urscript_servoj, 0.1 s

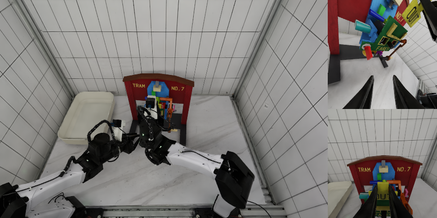R joints 56 94 68 32 62 -4, 367 -22 338, 99 -10 5, -10 -99 -3, 21. L joints -36 67 31 22 10 -30, 294 58 197, 67 -70 -25, -51 -68 53, 40. Camera -120 -62 880, 64 0 -76, 0 -100 0
servoj([0.9833, 1.6430, 1.1900, 0.5632, 1.0799, -0.0621]) # right
rq_move(197) # right
servoj([-0.6258, 1.1707, 0.5345, 0.3885, 0.1744, -0.5287]) # left
rq_move(145) # left

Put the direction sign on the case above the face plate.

servoj([0.9803, 1.6554, 1.1719, 0.5538, 1.0783, -0.0530]) # right
rq_move(255) # right
rq_move(143) # left
